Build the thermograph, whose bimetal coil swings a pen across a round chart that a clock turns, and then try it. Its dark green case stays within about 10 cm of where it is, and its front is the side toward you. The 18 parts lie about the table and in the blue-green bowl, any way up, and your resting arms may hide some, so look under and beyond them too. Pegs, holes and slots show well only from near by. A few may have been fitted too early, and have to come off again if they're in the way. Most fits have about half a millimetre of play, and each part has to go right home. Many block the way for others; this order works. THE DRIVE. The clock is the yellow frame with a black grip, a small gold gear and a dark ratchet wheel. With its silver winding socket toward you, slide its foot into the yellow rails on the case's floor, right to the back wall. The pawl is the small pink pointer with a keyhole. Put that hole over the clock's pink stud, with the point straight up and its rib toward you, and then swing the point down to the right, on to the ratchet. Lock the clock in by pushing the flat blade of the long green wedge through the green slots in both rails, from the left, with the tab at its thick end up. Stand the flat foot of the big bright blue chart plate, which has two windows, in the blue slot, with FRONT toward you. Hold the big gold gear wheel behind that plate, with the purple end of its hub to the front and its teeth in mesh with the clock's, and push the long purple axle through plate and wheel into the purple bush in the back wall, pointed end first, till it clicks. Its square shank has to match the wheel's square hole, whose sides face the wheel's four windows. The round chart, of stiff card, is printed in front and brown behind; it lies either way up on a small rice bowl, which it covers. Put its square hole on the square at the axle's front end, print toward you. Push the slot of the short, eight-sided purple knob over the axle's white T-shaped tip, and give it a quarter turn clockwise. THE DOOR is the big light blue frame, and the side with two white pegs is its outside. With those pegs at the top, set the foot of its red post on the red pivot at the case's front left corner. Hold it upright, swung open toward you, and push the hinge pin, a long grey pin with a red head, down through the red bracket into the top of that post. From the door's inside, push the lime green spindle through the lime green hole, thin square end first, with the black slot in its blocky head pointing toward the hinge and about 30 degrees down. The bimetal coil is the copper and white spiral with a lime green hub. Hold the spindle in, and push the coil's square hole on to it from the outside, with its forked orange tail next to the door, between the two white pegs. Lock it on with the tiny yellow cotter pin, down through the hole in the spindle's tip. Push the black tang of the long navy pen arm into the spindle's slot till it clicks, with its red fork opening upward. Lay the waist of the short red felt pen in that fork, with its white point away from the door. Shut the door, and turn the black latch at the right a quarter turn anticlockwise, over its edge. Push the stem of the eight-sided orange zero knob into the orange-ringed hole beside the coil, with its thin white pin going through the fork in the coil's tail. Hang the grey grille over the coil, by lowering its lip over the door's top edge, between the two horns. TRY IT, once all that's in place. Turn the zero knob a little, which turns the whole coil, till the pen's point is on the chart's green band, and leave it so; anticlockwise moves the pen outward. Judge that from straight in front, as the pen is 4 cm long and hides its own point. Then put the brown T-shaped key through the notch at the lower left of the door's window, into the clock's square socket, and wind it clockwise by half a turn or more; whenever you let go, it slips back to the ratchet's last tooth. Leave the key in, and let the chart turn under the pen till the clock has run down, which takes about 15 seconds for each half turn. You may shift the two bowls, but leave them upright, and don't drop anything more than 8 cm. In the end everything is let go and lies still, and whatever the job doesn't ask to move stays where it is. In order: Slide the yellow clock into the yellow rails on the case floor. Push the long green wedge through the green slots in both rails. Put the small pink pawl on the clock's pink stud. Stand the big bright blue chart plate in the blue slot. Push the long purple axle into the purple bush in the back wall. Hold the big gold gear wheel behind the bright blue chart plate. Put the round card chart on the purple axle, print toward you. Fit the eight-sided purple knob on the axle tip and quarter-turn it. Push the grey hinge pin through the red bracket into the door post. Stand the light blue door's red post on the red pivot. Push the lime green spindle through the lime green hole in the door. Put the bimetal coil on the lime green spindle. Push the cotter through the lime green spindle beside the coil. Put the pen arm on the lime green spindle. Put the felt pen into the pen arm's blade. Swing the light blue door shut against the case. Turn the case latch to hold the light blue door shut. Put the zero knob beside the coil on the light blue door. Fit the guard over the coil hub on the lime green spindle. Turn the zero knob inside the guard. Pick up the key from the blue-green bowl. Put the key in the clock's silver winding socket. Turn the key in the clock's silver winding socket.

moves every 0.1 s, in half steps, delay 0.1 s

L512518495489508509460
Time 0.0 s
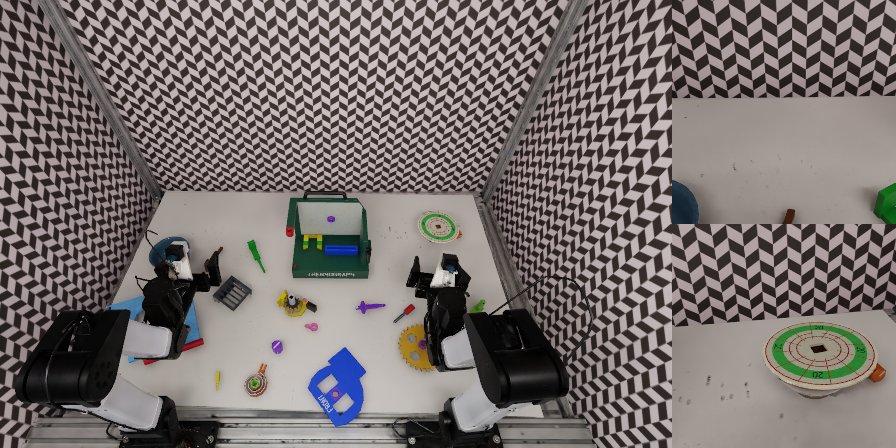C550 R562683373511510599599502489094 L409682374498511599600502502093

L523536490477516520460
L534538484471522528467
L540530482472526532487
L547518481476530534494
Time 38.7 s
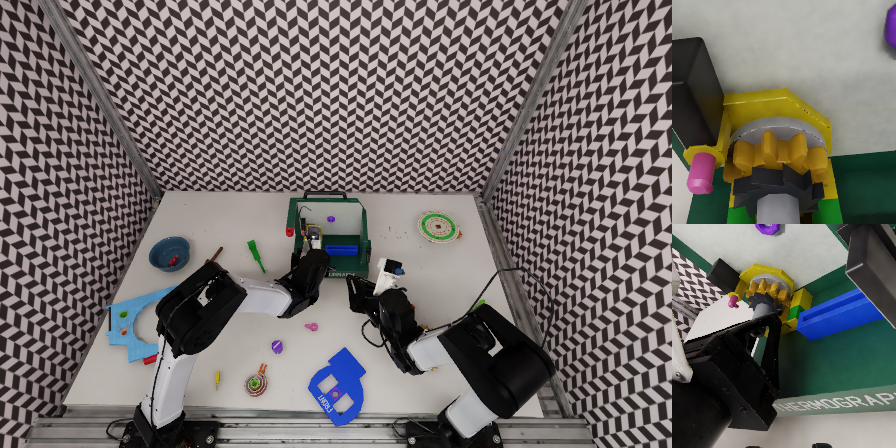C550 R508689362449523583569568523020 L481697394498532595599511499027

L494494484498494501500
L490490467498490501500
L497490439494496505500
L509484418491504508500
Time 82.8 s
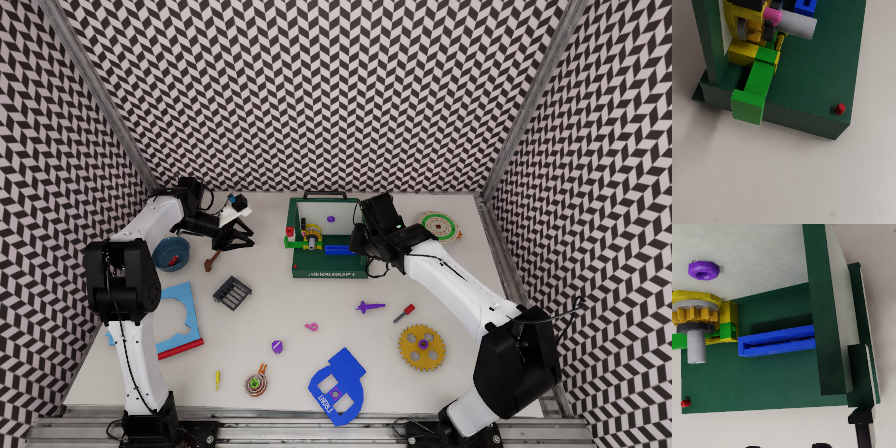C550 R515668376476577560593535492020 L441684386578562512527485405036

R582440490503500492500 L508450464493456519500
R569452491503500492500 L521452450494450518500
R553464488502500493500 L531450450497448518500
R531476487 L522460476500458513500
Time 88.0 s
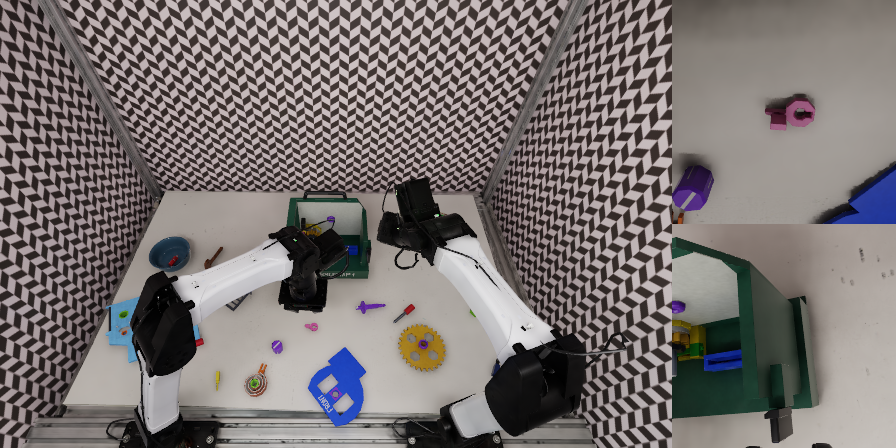C550 R529658376481576562595531492020 L482690339501600500600499495036

L510562512505510493500
L503562503502508499500
L493566495498508501500
L496548498498506501500
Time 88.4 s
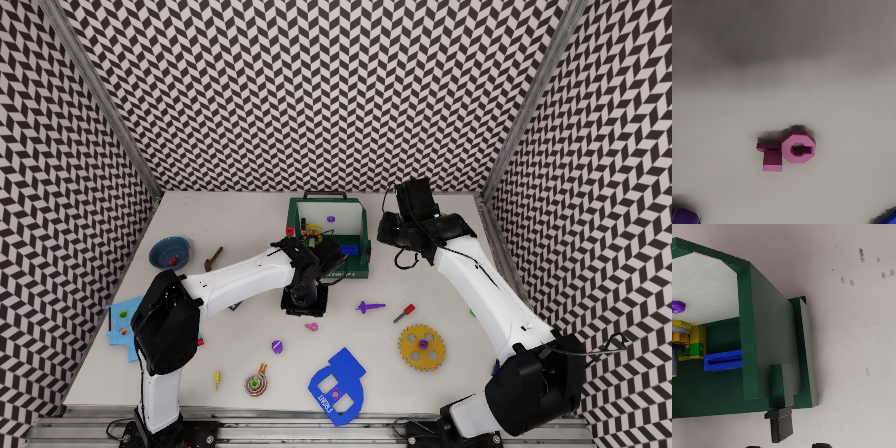C550 R529658376481576562595531492020 L482699340502600501600498493036

L498542501500506500500
L503538503502506499500
L500542500502506499500
L499540498
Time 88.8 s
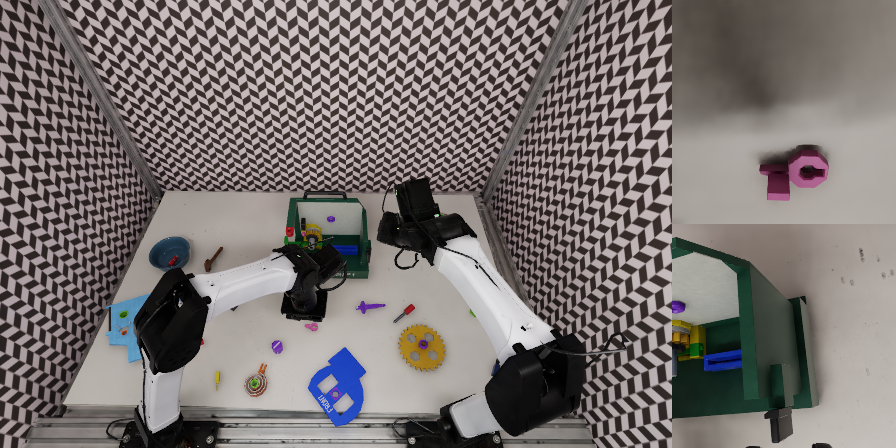C550 R529658376481576562595531492020 L482704340502600501600498492036

L499534498
L500530500
L499528498500504500500
L497530497
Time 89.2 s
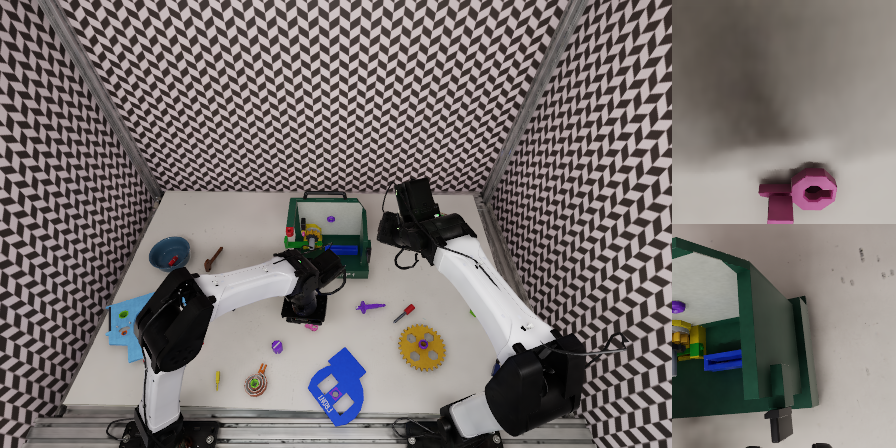C550 R529658376481576562595531492020 L482708340502600501600498492036

L497530497498504501500
L495526497
L497520497
L496514495
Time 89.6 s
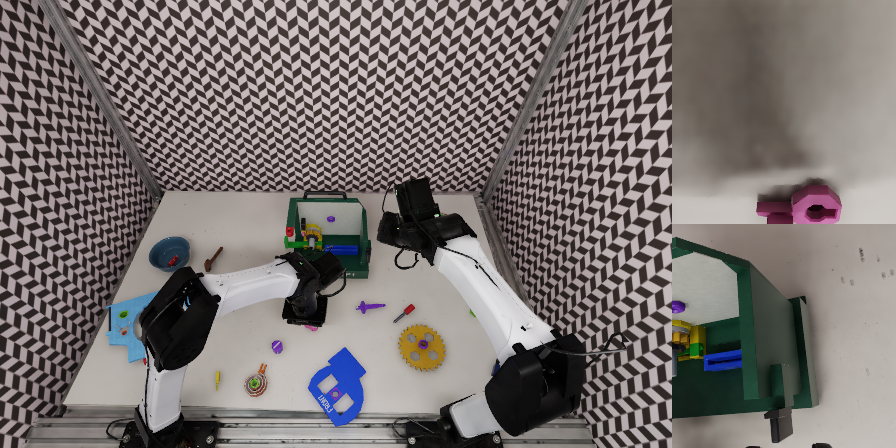C550 R529658376481576562595531492020 L482710340502600501600499492036

L496512495
L495512494
L495512494
L496510495
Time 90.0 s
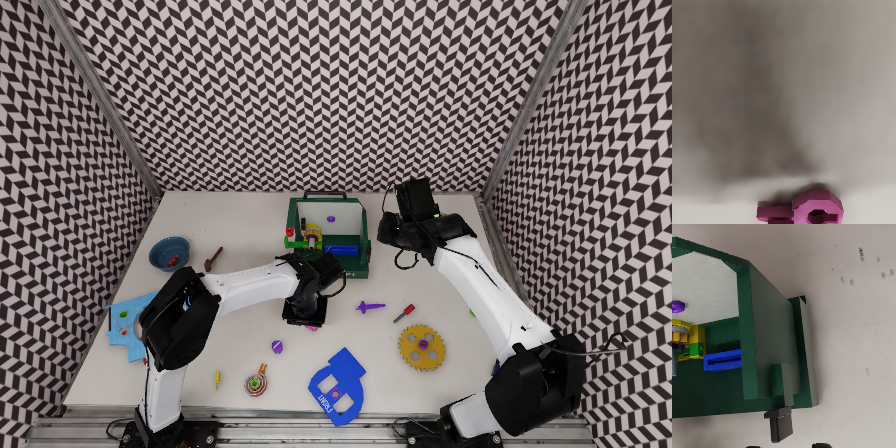C550 R529658376481576562595530492020 L481711340501600501600499491036

L499504498
hold
hold
hold
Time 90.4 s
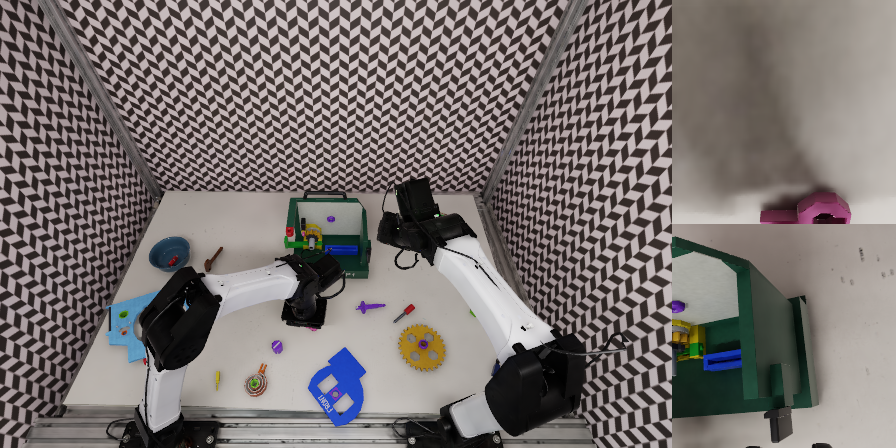C550 R529658376481576562595530492020 L481712340501600501599499490036

hold
L500500500497500500464
L500500500497500500464
L502500499497500500485
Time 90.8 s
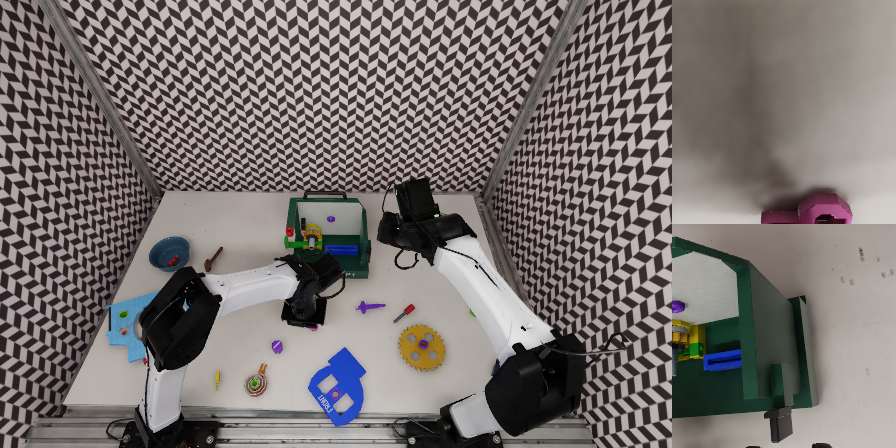C550 R529658376481576562595530492020 L481712340501600501599499490013

L502500499498500501490
L502500499498500501490
L502500499500500500490
hold
hold
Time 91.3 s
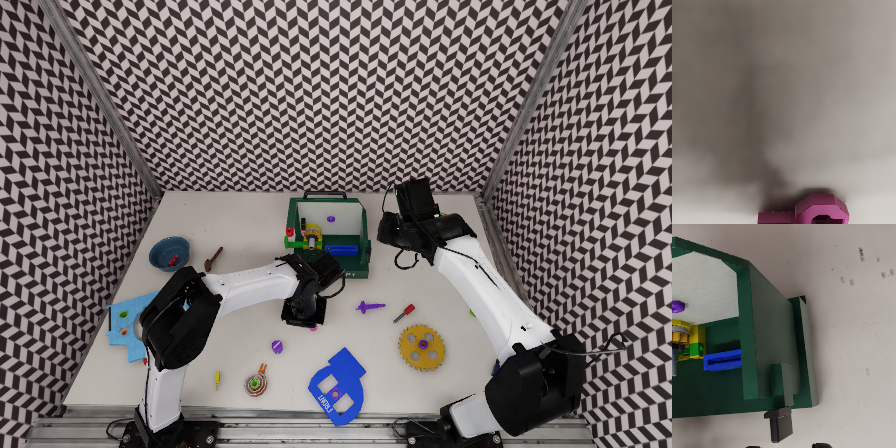C550 R529658376481576562595530492020 L481712340501600501599499490010

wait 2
L502470499500504500490
L502440499502506499490
L499436472503516497490
L494442444505524496490
L488452428505526496490
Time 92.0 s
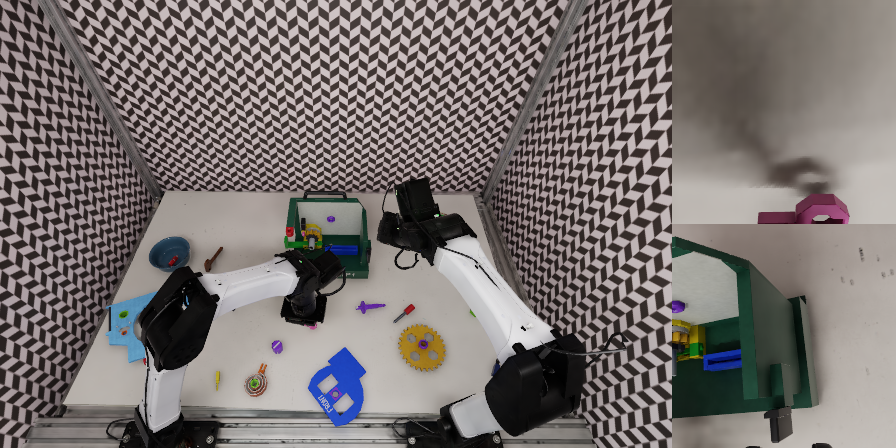C550 R529658376481576562595530492020 L480709339500600500599500487010

L483462419505528496490
L479474420503528495490
L473482420503528495490
L476486423506530492490
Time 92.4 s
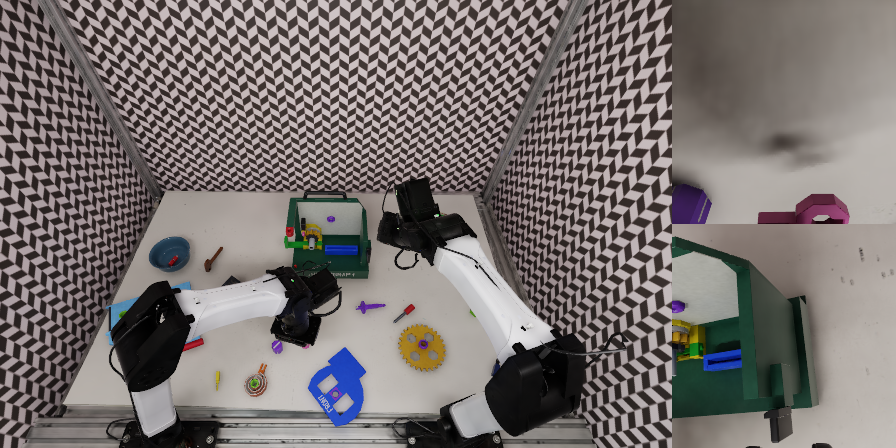C550 R529658376481576562595530492020 L476706325498600498596501473010

L484486429508530488490
L493486456509522487490
L494494468508516488490
L495502476505514490490
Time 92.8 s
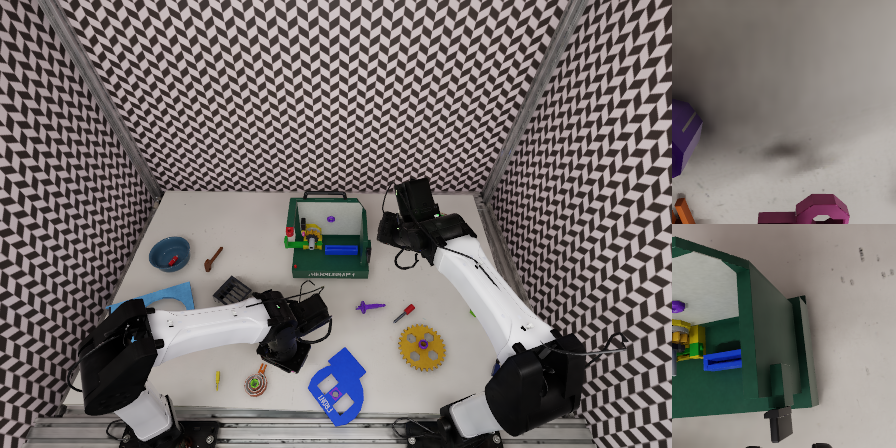C550 R529658376481576562595530492020 L472706313499600498592500460010

L489508472505512493490
L495502476505510493490
L504502489505508490490
L507502499506504489490
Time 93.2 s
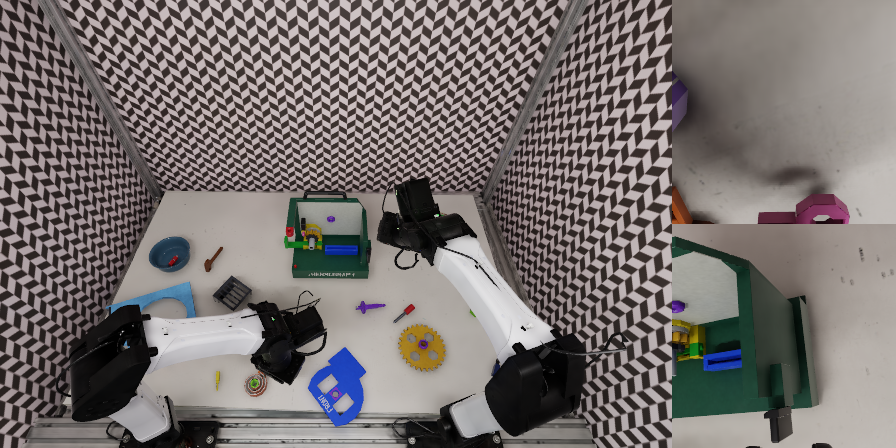C550 R529658376481576562595530492020 L469709308498600498590501456010

L510506502506502489490
L508506503505502490490
L510504502505502490490
L507506502505502493490
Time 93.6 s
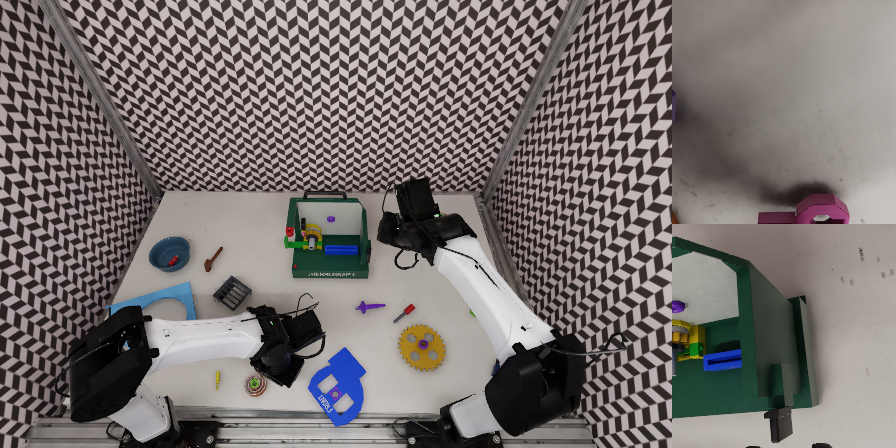C550 R529658376481576562595530492020 L469711308499600499589500455010

L504510499
L503506500
L503504500
L503504500
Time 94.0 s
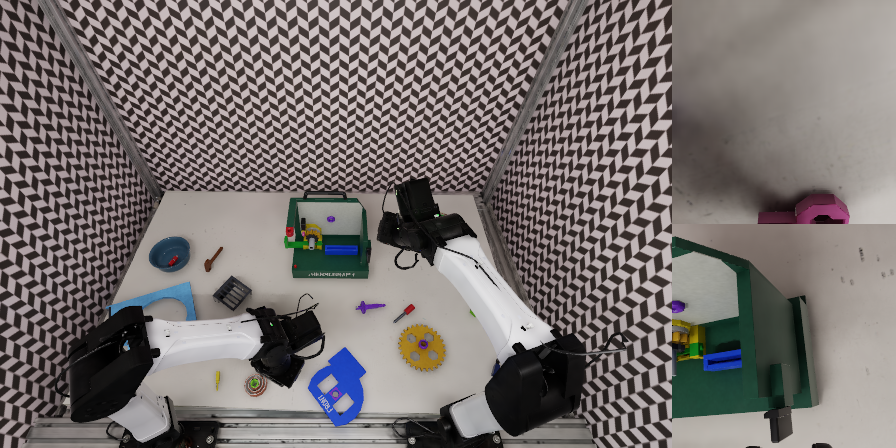C550 R529658376481576562595530492020 L469712308500600499589500455010

L503504500
L503504500
L502504499
L502504499
L502504499
L502504499
L500502500502500499490
L501500502
L501500502500500500527
L501500502502500499527
L501500502502500499521
L504496502
L504496502
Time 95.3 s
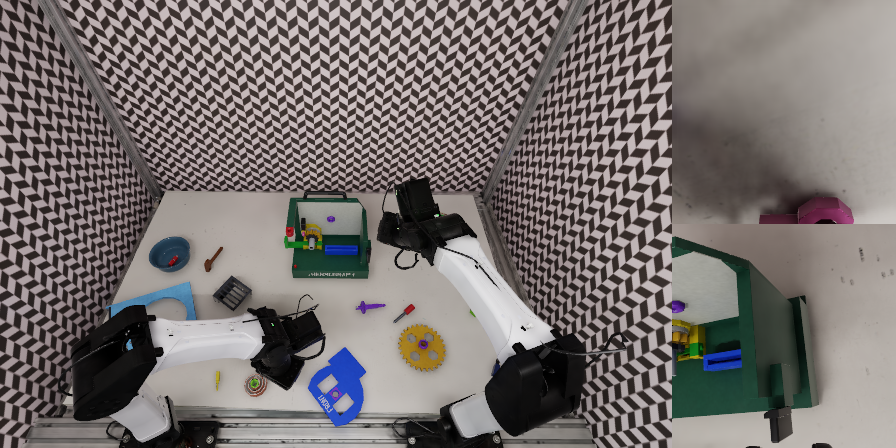C550 R529658376481576562595530492020 L468713308499600498589500455036

L504496502
L503496503
L501496502
L501496502
L500496500
L498496501
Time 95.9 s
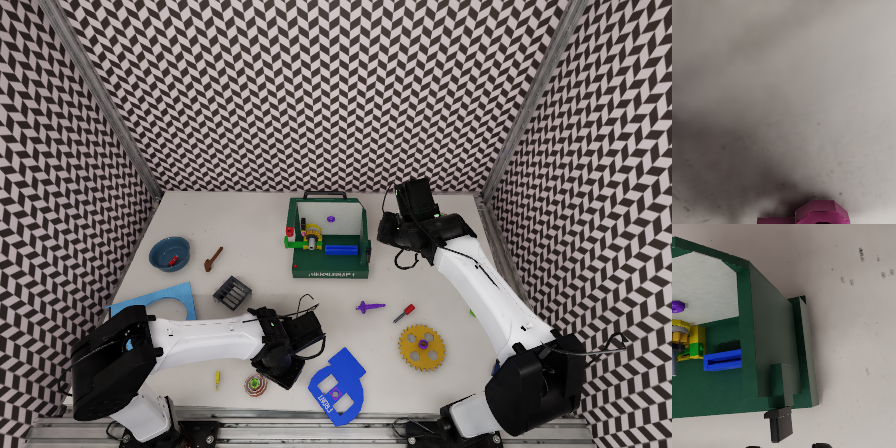C550 R529658376481576562595530492020 L469713308499600499589500455036

hold
hold
hold
hold
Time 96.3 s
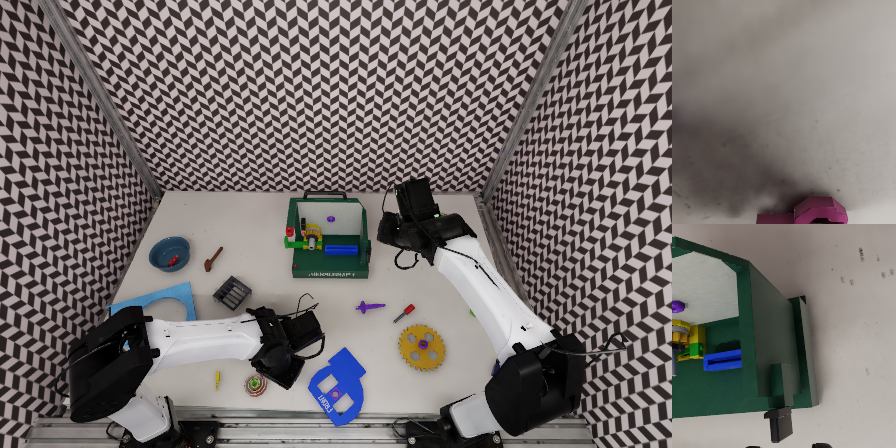C550 R529658376481576562595530492020 L469712308500600499589499455036

R489504491502486493517 L486484493497500505500
R479508481504470489517 L474470485494500511500
R471512472505458485509 L481444490495502510500
R460510463507450483500 L494424500500504506500
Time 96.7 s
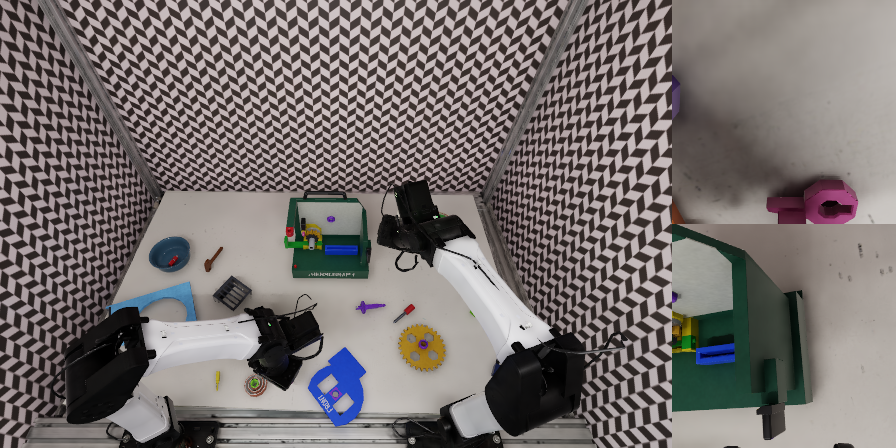C550 R529661375481577560596527496036 L467711307498600498589501455036

R452500457508446485500 L498418525504500499500
R452494457511446485500 L487422543507494496500
R463488466511458491500 L479446537504494499500
R467492468509460492500 L468460549506488500500
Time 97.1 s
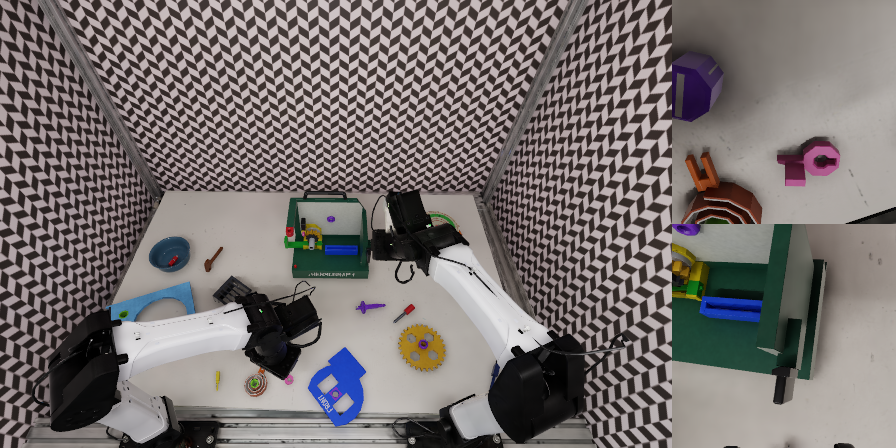C550 R524665369475579556597518518036 L467699311501600501590500456036

R467494468508460491500 L465468557506486500500
R467494468508462491500 L466468564506486498500
R464494465506460492500 L465464570509484495500
R464496462506460492500 L465464573510484494500
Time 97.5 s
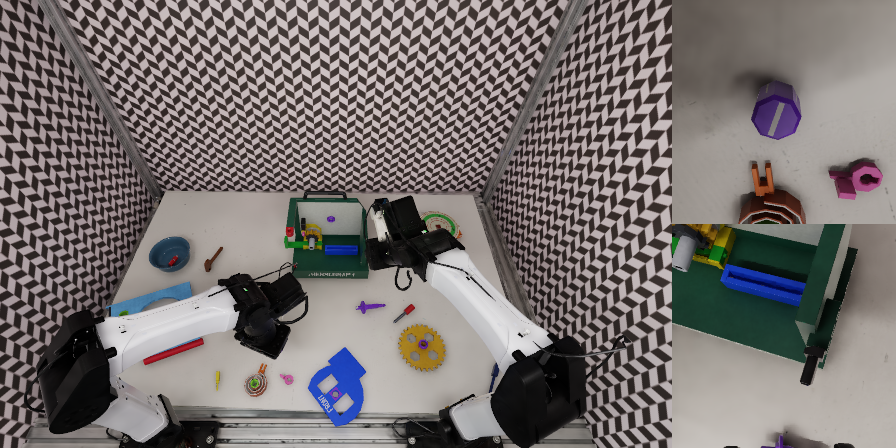C550 R521667366471580552594512533036 L461695320501600504594500465036

R467496462506460492500 L465466570510484494500
R467498459505460490500 L466466574512484495500
R467498459505458490500 L465466575512484495500
R469498458503460492500 L466466574509484495500
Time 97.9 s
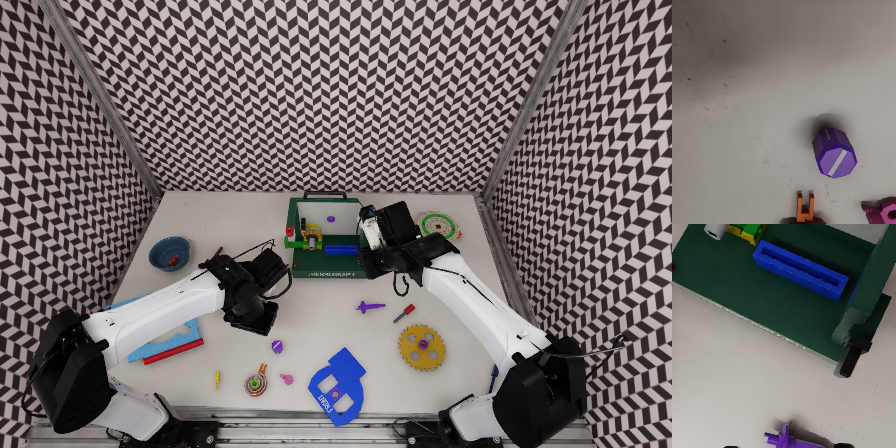C550 R516668362467581548587506549036 L455691331503600509597499476036

R469502455502460490500 L465470575509482495500
R471504454502458490500 L463474577507482496500
R472504455502460490500 L468480573506484498500
R469506452502456490500 L466482574506482498500
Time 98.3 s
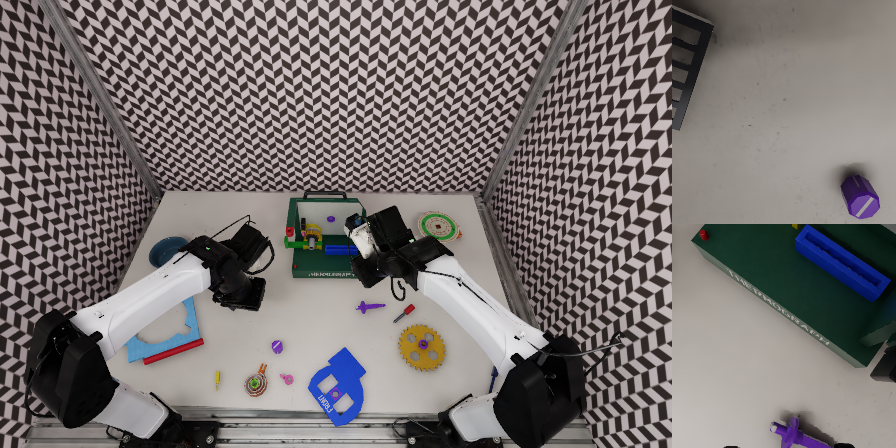C550 R512670358465583543578500563036 L448686343505599516599497488036

R464508449502454487500 L466480577507482496500
R471504457501460492500 L473486560506486498500
R471508454501458489500 L482490547503490497500
R469514452500456487500 L489494536502494499500
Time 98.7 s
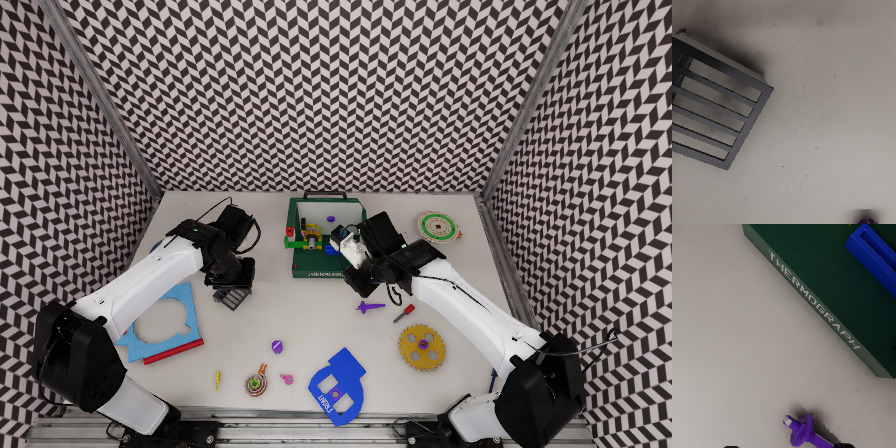C550 R508672353462584538565495576036 L442683352504598519600496499036

R463520445498448483500 L495498528
R462526443497446481500 L498500523
R463526445497446481500 L502502514
R461520446498446483500 L503502513
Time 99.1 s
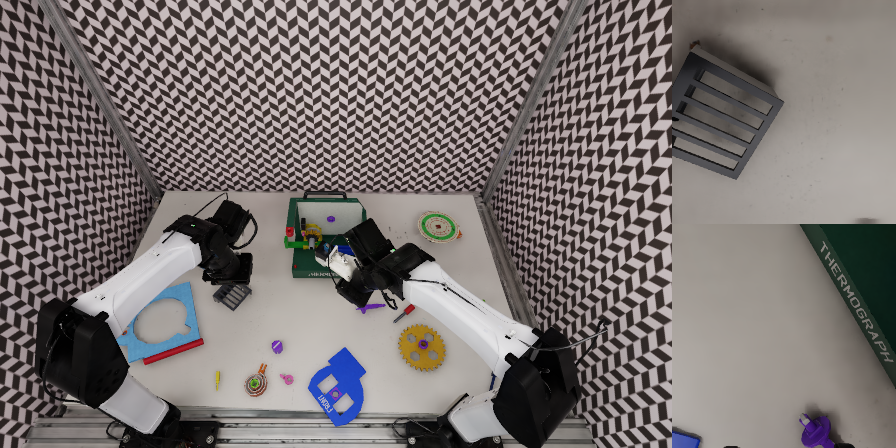C550 R503675347462587531546489588036 L440682354504598520600496501036

R461516446498444483500 L503500513
R460512447500444484500 L503502513
R460508450501444483500 L502502511
R460506450501444483500 L501502507
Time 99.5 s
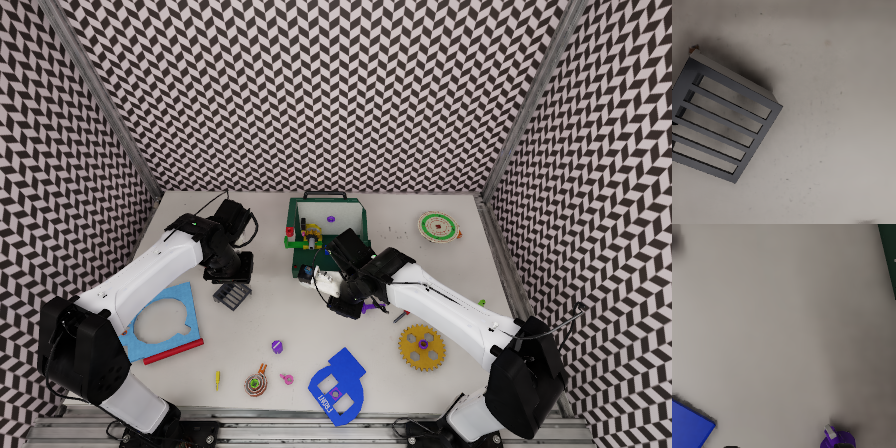C550 R498680340465591521521486597036 L441682355504598520600496501036

R461508452501446483500 L501500504
R465510451501446483500 L503498503
R468512451500446482500
R469510452500446482500
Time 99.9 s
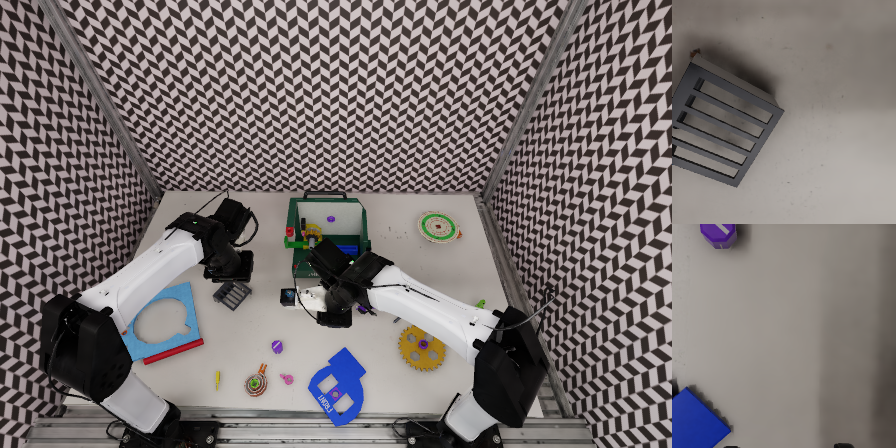C550 R491683333468594513494484599036 L440682356503598520600496501036

R468510454501446480500
R469510452501446480500
R471512451500446479500
R474512451500448479500
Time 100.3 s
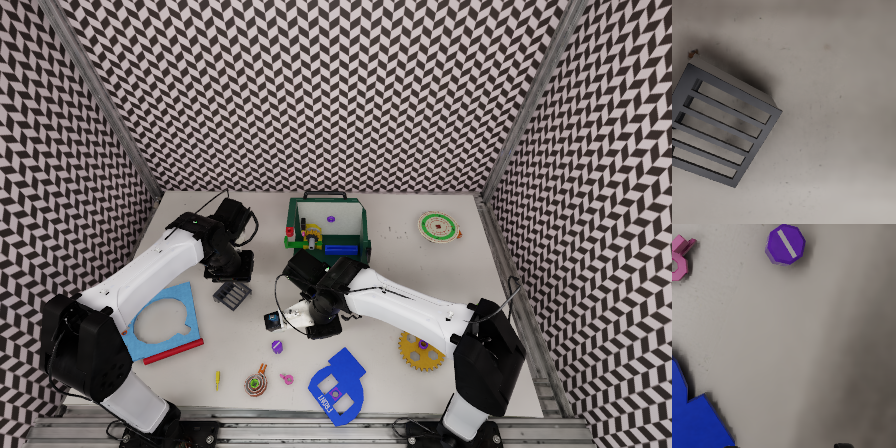C550 R485686327474596507468484593036 L441682356504598520600496501036

R477512452500448479500
R478512450499448477500
R477512452499446477500
R477512452499446477500
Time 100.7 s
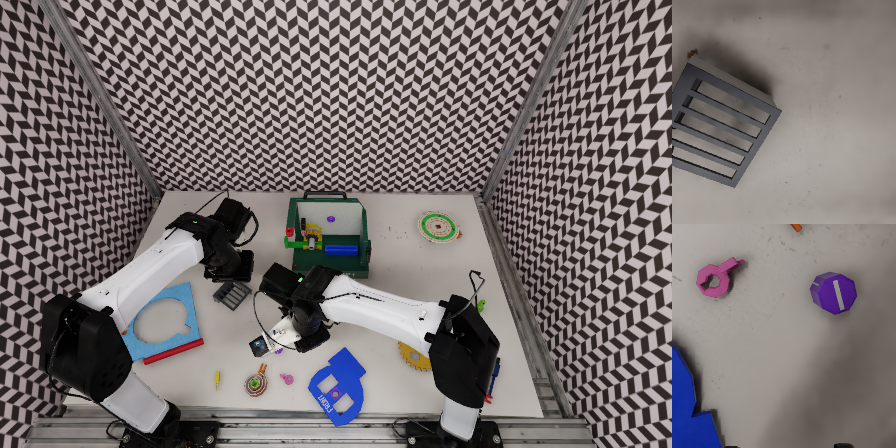C550 R478689321481598503444487582036 L441682356504598520600496501036

R477514452499450477500
R479512455499456480500
R487506464497466484500
R495504467497470484500
